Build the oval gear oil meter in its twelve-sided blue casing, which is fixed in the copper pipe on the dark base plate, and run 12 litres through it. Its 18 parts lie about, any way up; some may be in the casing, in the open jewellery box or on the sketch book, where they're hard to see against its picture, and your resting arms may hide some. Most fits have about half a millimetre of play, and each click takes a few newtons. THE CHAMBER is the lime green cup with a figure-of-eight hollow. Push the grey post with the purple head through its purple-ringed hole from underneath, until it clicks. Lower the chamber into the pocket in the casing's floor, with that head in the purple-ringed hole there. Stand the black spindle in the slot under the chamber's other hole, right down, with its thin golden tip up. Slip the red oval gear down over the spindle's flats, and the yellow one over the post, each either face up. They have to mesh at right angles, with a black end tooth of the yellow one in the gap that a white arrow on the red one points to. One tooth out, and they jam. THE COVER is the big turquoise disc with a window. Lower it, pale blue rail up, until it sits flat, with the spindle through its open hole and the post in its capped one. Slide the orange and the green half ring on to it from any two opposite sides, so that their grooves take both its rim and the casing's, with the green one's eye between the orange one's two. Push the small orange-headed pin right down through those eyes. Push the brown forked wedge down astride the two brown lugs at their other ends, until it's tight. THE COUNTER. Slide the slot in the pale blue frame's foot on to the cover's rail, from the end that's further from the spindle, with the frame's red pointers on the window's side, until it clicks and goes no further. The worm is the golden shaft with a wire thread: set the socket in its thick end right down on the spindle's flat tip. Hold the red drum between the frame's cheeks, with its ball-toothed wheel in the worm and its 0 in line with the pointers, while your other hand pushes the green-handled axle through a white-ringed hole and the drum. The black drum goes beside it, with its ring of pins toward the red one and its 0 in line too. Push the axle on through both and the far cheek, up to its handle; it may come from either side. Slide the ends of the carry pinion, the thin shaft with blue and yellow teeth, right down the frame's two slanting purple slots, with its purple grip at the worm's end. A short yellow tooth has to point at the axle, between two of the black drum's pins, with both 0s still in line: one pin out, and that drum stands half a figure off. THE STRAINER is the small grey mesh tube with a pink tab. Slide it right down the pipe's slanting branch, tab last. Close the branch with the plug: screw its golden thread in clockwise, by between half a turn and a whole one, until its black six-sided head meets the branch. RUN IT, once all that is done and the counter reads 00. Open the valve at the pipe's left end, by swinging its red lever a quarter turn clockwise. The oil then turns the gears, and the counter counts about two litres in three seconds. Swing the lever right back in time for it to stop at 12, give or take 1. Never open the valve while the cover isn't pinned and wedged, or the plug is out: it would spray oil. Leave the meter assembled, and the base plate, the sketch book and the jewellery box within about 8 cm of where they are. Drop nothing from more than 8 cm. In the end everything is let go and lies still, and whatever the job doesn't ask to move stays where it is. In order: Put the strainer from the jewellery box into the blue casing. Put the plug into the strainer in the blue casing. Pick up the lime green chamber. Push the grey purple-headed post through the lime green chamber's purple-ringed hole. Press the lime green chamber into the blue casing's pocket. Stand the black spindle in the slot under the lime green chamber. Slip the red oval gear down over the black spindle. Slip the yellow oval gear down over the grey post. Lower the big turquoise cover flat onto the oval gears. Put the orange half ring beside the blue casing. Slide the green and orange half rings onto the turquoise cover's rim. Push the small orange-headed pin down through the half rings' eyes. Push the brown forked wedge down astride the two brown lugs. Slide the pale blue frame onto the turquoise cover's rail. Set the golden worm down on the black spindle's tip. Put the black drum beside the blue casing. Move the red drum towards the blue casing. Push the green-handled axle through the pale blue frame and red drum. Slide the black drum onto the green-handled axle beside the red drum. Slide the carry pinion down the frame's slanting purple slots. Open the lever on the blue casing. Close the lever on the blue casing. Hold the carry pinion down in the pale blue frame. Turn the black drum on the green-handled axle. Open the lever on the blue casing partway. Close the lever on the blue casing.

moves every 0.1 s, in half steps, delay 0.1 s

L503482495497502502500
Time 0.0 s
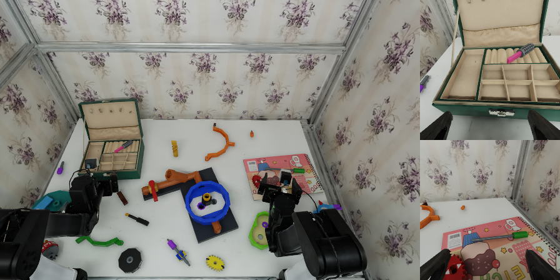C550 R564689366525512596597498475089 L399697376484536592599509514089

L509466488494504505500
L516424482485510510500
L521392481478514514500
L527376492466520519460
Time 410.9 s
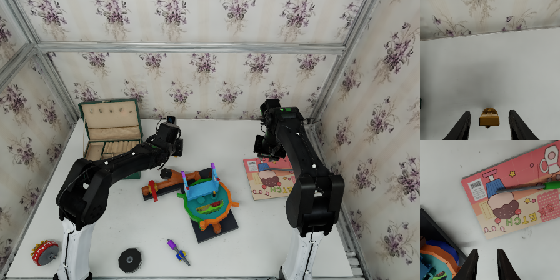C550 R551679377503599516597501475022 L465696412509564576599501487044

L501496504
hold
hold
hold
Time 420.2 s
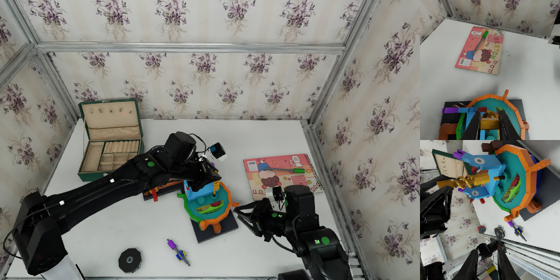C550 R519668323427552544537585463022 L507664353576560526531501405020

L457542493486492524490
L457538493487492525490
L455538495487490525490
L455540495487490525490
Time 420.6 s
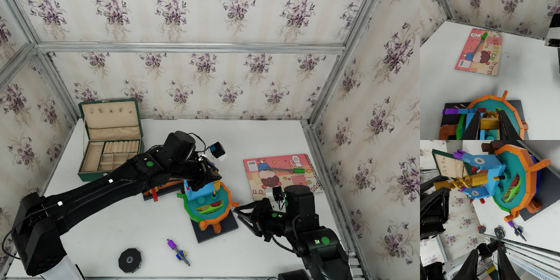C550 R519668323427552544537585463022 L507663352577559526531502405020

L453546496485490527490
L453548496485490527490
L455548497485490527490
L456548496486490524490
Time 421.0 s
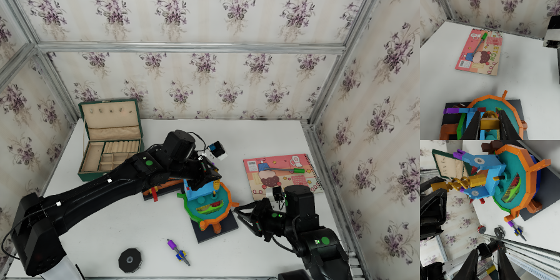C550 R519668323427552544537585463022 L507662352576560525531501405020

L462544497487490523490
L468536495489492519490
L477530493490496513490
L484522492492498509490
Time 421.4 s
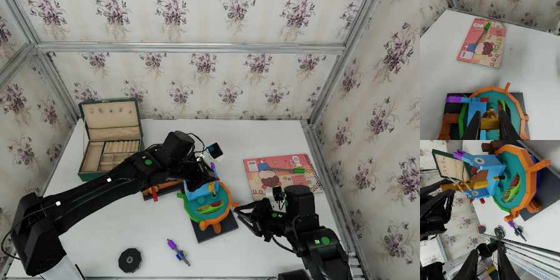C550 R519668323427552544537585463022 L503666352571566526534501406020

L489514493494500505490
L495510494
L498506494
L500504497
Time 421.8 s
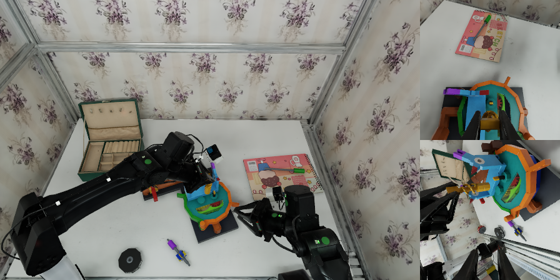C550 R519668323427552544537585463022 L502667352568568525535500406020

L500502497
L500504497
L500504497
L502504499
L502504499
L502504499
L502504499
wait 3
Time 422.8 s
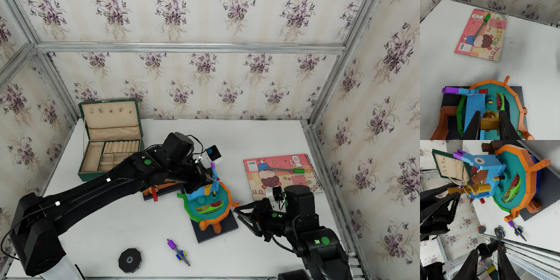C550 R519668323427552544537585463022 L501668351568569525534499406020

hold
L511496501503500498490
L517494502503502495490
L520494502503502495490
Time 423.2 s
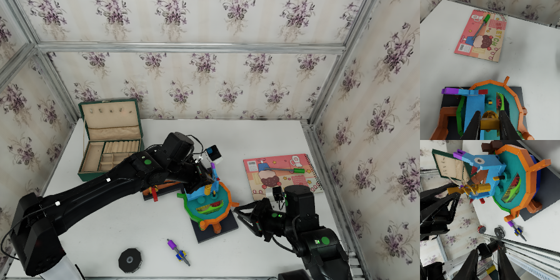C550 R519668323427552544537585463022 L502667351569568525534499406020

L524496501502502493490
L527496502502502493490
L528498503502502493490
L525502503
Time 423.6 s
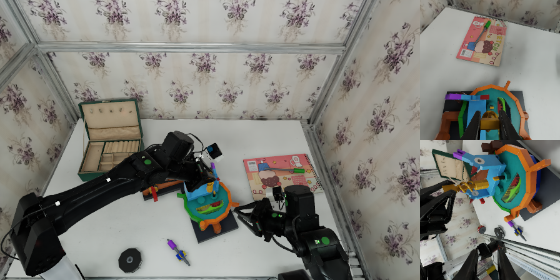C550 R519668323427552544537585463022 L503666352571565526534501406020

L523506500
L520508500
L517510499
L517512499
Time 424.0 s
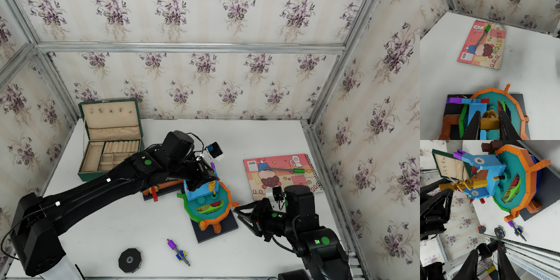C550 R519668323427552544537585463022 L504665353572564527534501406020

L517510499
L517512499
L516510500
L510502503
L505494503
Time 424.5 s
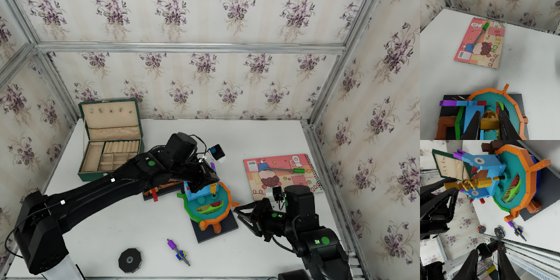C550 R519668323427552544537585463022 L506667352572565525533500406020

L502488503
L501492502
hold
hold
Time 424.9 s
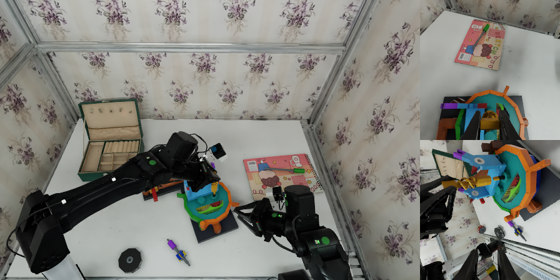C550 R519668323427552544537585463022 L506666353572564525533500406020

hold
L500506500502500499490
L500512500
L499520498
L496526495500500500490
L496524495
